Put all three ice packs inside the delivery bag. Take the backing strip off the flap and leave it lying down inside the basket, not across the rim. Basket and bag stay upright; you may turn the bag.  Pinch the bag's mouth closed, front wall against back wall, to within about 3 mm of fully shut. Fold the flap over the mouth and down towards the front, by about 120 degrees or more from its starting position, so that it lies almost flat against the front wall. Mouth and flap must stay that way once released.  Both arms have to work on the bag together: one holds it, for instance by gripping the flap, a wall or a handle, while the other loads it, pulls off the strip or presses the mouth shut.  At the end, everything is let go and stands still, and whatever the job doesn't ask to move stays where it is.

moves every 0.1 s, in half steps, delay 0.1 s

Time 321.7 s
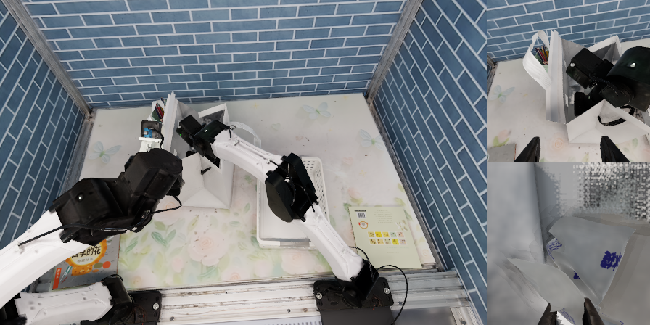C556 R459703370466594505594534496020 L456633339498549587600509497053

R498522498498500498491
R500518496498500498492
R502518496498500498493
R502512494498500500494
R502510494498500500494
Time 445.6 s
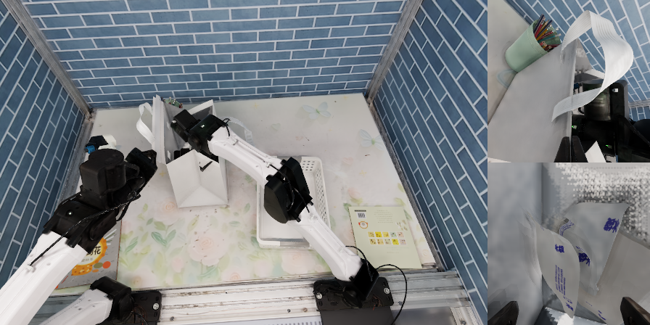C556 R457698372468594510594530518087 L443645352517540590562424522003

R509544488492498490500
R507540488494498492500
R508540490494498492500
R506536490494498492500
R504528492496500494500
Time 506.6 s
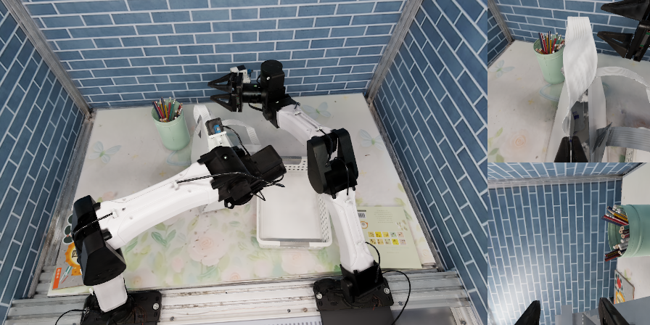C556 R473651415401501512501600499050 L481648354464546582592504538003

L528514509502498492498
L526512507502498492498
L524512507502500490498
L520512507502498490498
L520510507502498490498
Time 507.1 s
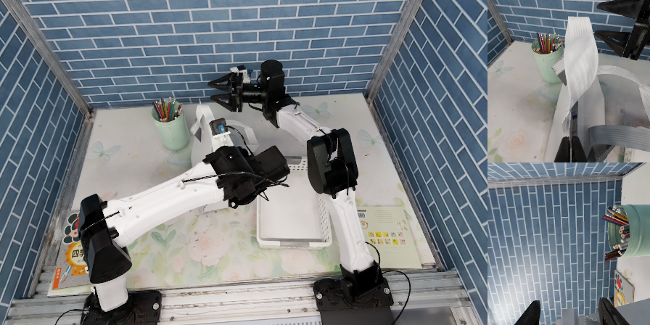C556 R473651415401501512501600498050 L483648354464545581592505538003

L520512507502498490498
L520510507502498490498
L520510507503498488498
L520510507503500488498
L520510507503500488498
L520512507503498488498
L520512507503498488498
L520510507503500488498
L520510507503500488498
L520512507503500488498
L524512507503498488498
L526514507503498488498
L530514509503498488498
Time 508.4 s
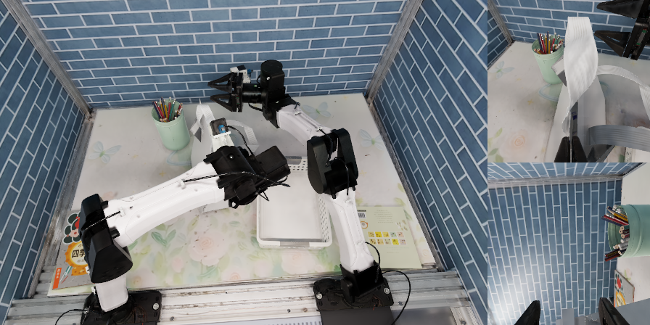C556 R473651415401501512501600498050 L483648354464545581592506538003

L530516509503500488498
L530516509505500486498
L530516509505500484498
L530516509505500484498
L530516509505500484498
L530516509505500484498
L530516509505500484498
L530516509505500484498
L530516509505500484498
L530516509505500484498
L530516509503500484498
L530516509503498484498
L530516509503500484498
L520512507502500490498
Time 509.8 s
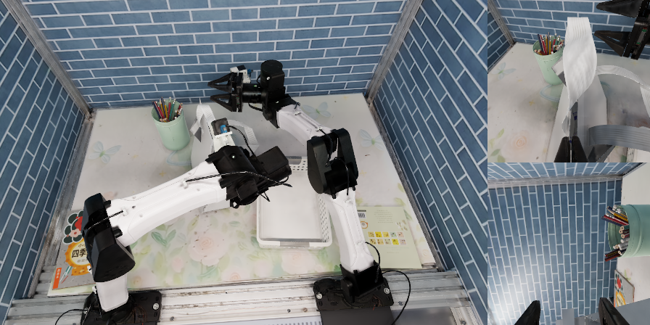C556 R473651415401501512501600498050 L483648354463545581592508538003

L514508505502500492498
L512506505502500494498
L508504502502500496498
L504500502500500500498
hold
L504500502
L506500502500500498518
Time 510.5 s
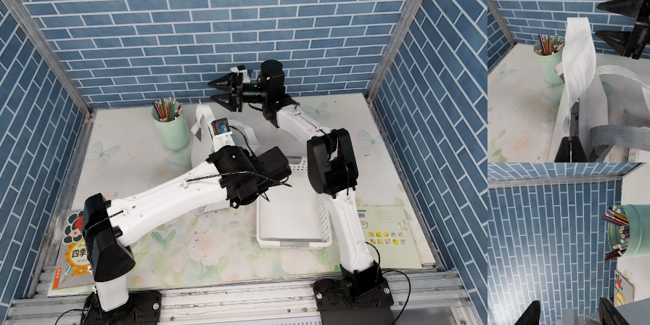C556 R473651415401501512501600499050 L483648354462544581592509538003

L506502502502500498518
L508502502500500496514
L514502505502500492500
L514502505502500492500
L514502505502500490500
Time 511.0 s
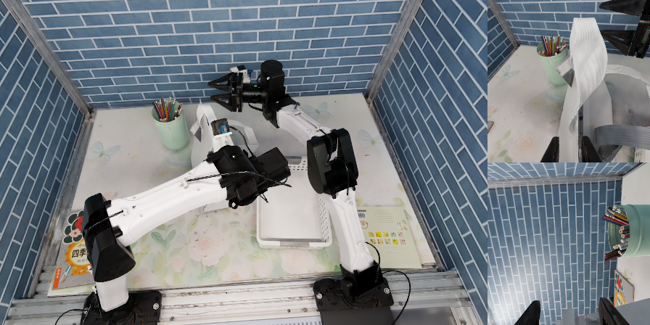C556 R473651415401501512501600499050 L482648354461544581592512538020

L514502505502500492500
L514496505504500492500
L510478504508500490500
L508466504510500490500
L506462502510500490500
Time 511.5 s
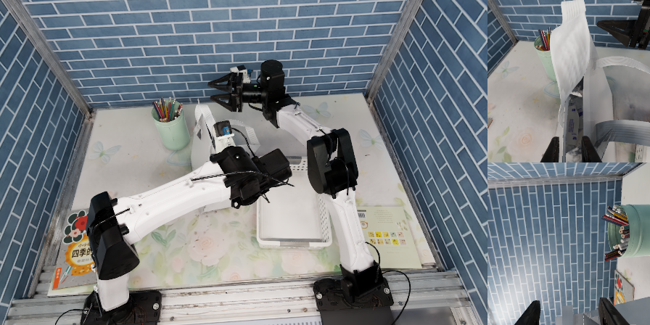C556 R473651415401501512501600499050 L483651354461546579592513538020

L506460502508500492500
L502466500508500494500
L502472500506500496500
L500480500506500498500
L500480500506500498500
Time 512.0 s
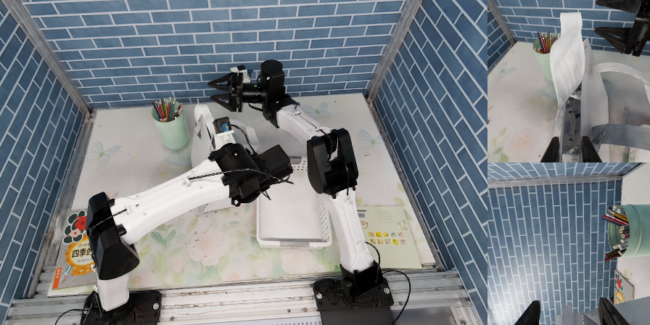C556 R473651415401501512501600499050 L483649354462546580592510538020

L500480500506500496500
L500480500506500496500
L500480500506500496500
L500480500506500498500
L500484500
L498486500
L496490500
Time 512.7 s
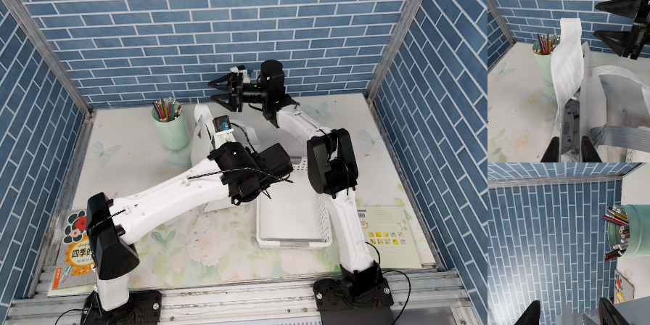C556 R473651415401501512501600499050 L484647355462546581592509538020

L498492500
L498494498
L498496498
L498496498
hold
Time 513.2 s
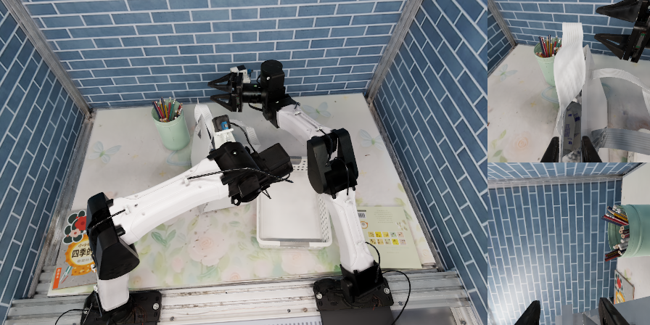C556 R473651415401501512501600499050 L483647355462544581592509539020

hold
L498500500502500494510
L498504502504500492510
L494510502504500490506
L494516502502502492500
L494518502
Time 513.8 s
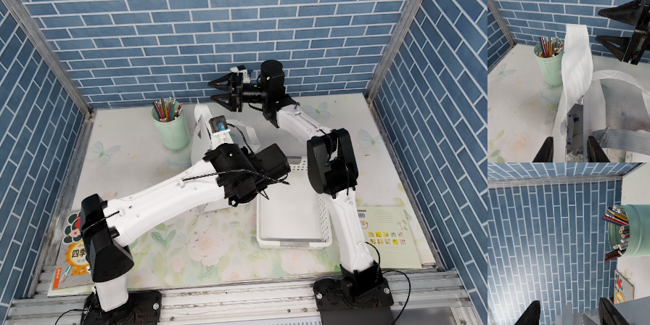C556 R473651415401501512501600499050 L482646354463544582592505539030

L492518502
L490518502500500498500
L492516502
L496514504
L498512504
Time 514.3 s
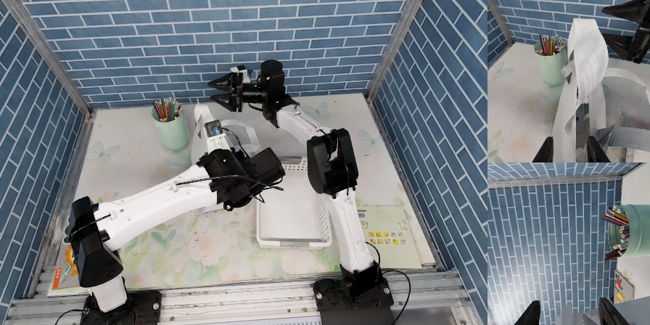C556 R473651415401501512501600499050 L481648353464544583592503538030

L498510504
L498510504
L498510504
L498510504
L498506504
L500504502
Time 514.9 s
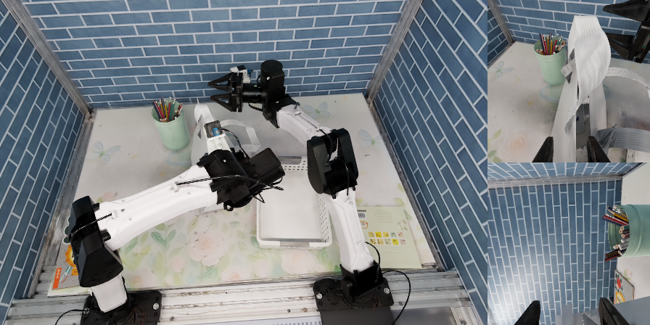C556 R473651415401501512501600499050 L480649354464544582592503539030

hold
hold
hold
L506502490504500498540
L511500482510498496540
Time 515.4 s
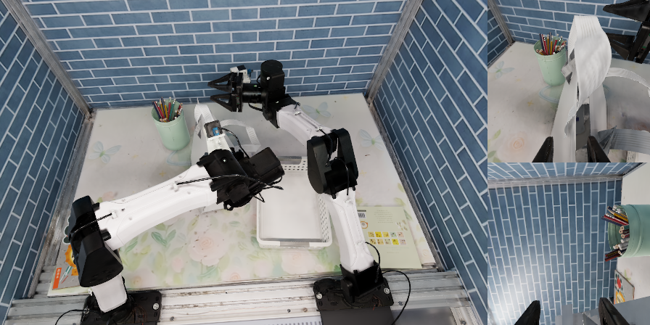C556 R473651415401501512501600499050 L480649354464544582592503539039

L519502477518500493540
L523498473524500491523
L526518467528502495514
L526530465534502498500
L523546469536504504500
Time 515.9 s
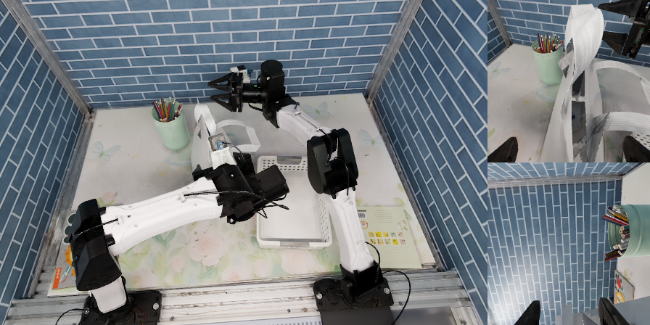C556 R473651415401501512501600499050 L483653349465537586593500537092

L525554477536504506500
L520554491534502504500
L518554499530502503500
L516550503524502503500
L514544503518502503500
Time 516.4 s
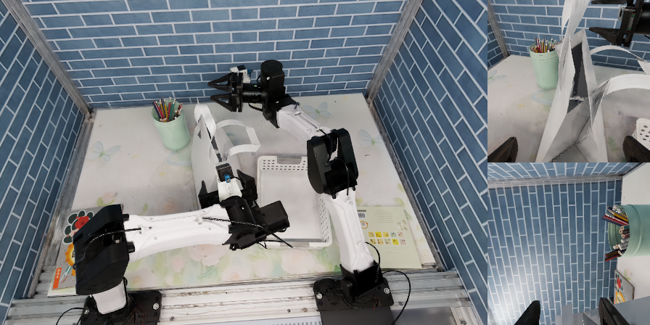C556 R473651415401501512501600499050 L485664345467521592594500534092

L514534503514502503500
L512532501510500504500
L510532498506500508500
L508532496504500508500
L506530496504502508500
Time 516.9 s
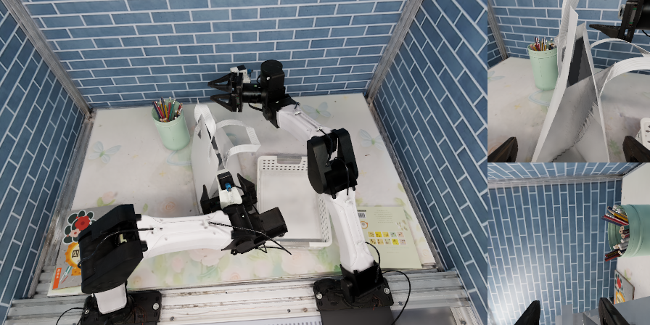C556 R473651415401501512501600499050 L485670345467516593594499534092

L504530494504502508500
L504530494504502508500
L506524496504502506500
L508520496504502508500
L508518496502502508500
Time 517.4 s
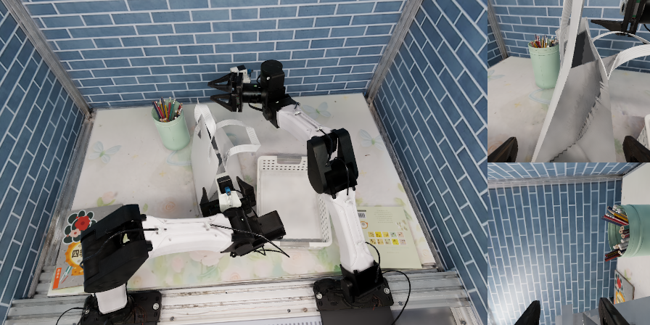C556 R473651415401501512501600499050 L484673345467515593594499534092

L508512496502502508500
L508514496502502508500
L508514496502502508500
L506514496502502508500
L506512496502500508500
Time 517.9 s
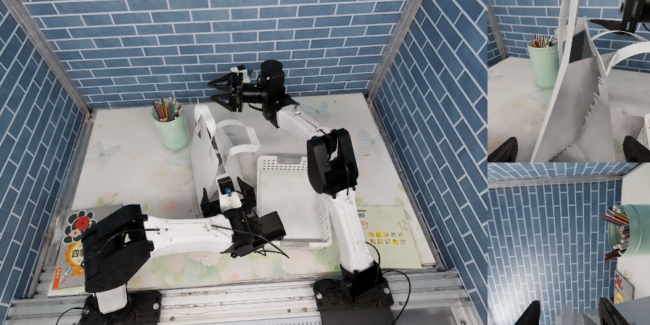C556 R473651415401501512501600499050 L484674345467514593594499533092

L502508498
hold
L502492500
L504488500
L504490500
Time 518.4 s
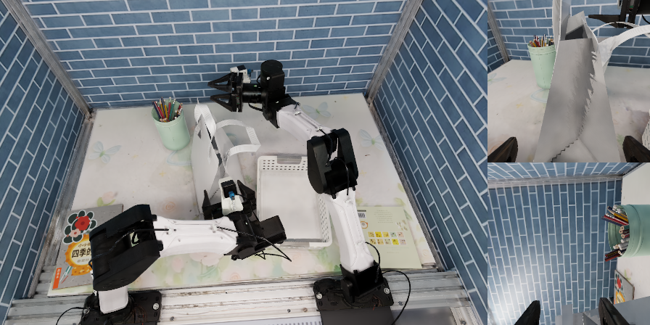C556 R473651415401501512501600499050 L485676344466513593594503533092

L502496500
hold
hold
hold
L497500512498502498500
L497500522
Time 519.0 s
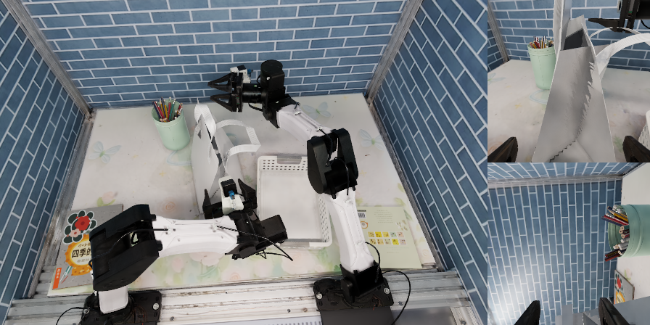C556 R473651415401501512501600499050 L485675344467512593594502533092

L495500524
L497490528500500494494
L499488528500500492494
L497488524500502492500
L495490524498502494500
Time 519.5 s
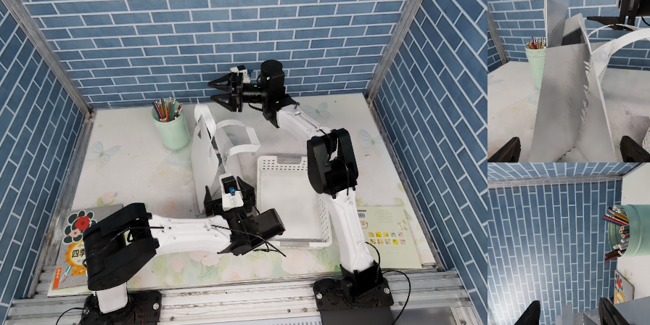C556 R473651415401501512501600499050 L485676348467512594594504533087

L495490524498502492500
L499490524498502492500
L499492516498504492492
L500494510498504492492
L502492506498504492500
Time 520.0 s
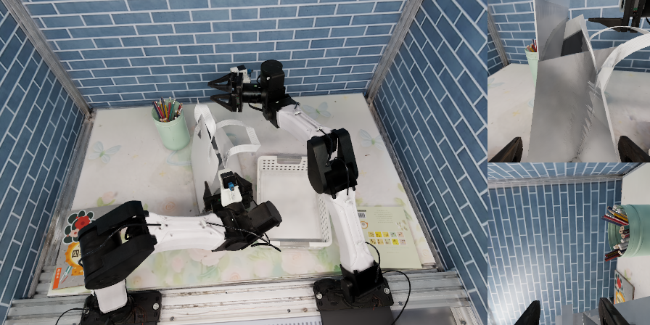C556 R473651415401501512501600499050 L483676351466511593594505534081

L500492506498504490500
L500492506496504490500
L498494506496504492500
L500494506498502492493
L500498504498502496493
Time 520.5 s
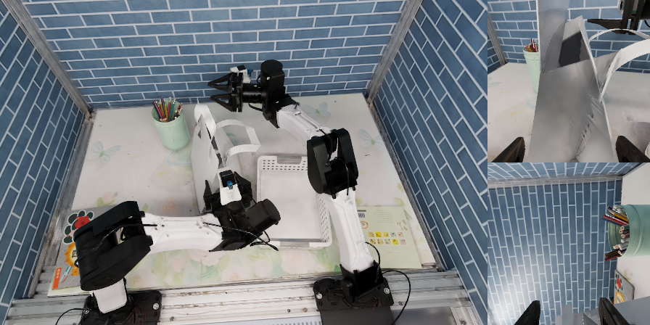C556 R473651415401501512501600499050 L483675351467512594594502533078

hold
hold
hold
hold
hold
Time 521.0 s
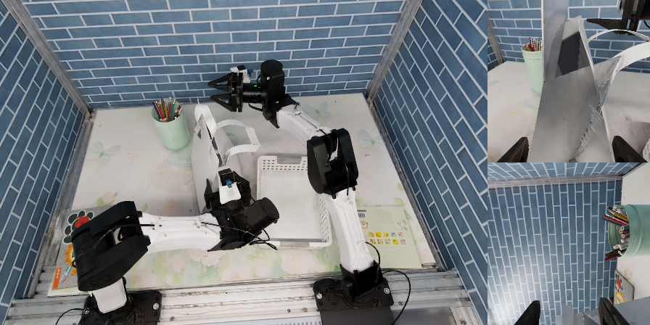C556 R473651415401501512501600499050 L484675352468513594595502532073

hold
hold
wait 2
L500500500500500500493
L500500500500500500493
hold
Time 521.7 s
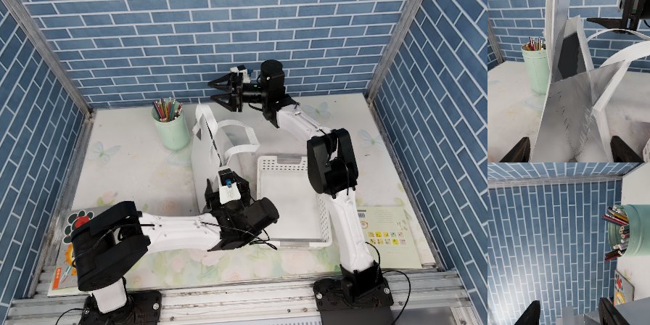C556 R473651415401501512501600499050 L484675352468513594595502532068

hold
hold
hold
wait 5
L500500500500500498494
L500500500500500498494
